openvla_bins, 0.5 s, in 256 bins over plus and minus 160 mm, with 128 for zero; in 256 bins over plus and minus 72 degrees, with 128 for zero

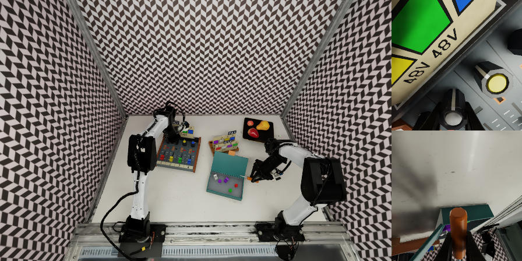R 290 244 849, -49 71 51, 5 61 -79, 15. L -122 63 1005, 17 53 83, 58 62 -52, 27. Camera 879, 0 -64 -77

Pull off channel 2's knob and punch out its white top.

128 128 128 128 128 128 0 127 118 115 128 128 127 0
